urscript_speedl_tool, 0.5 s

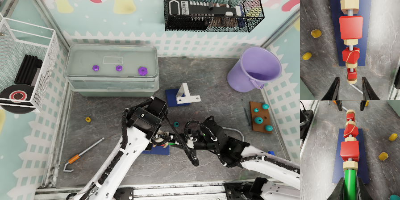R 150 665 89, -82 57 6, 6 -1 100, 19. L 13 613 98, 0 100 1, -10 1 -100, 32. Camera 750, 6 91 40, 100 -7 0

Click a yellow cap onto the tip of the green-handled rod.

speedl(in_tool([0.002, 0.000, 0.003, 0.00, 0.00, 0.00]), a=5) # right
rq_move(255) # right
speedl(in_tool([-0.077, -0.018, 0.002, 0.33, 0.12, -0.64]), a=5) # left
rq_move(145) # left
